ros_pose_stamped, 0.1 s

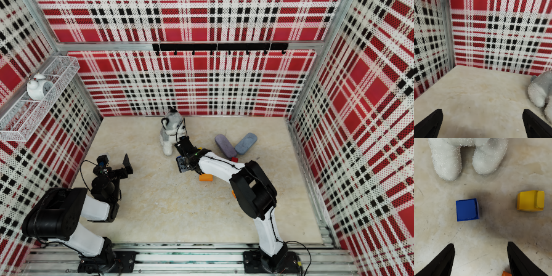R 399 23 73, 52 24 -82, 40 -92 -2, 60. L 370 333 141, 98 18 -3, 18 -98 6, 95. Camera -119 -73 887, 63 1 -78, 0 -100 -1
right_pose: {position: {x: 0.3987, y: 0.0228, z: 0.0727}, orientation: {x: -0.935, y: -0.189, z: -0.292, w: 0.072}}
right_gripper: {position: 0.0598}
left_pose: {position: {x: 0.3696, y: 0.3332, z: 0.1409}, orientation: {x: -0.712, y: -0.088, z: -0.695, w: 0.042}}
left_gripper: {position: 0.0946}

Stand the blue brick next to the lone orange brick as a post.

right_pose: {position: {x: 0.4179, y: 0.0417, z: 0.0772}, orientation: {x: -0.913, y: -0.214, z: -0.337, w: 0.089}}
right_gripper: {position: 0.0596}
left_pose: {position: {x: 0.3697, y: 0.3331, z: 0.1411}, orientation: {x: -0.712, y: -0.088, z: -0.696, w: 0.042}}
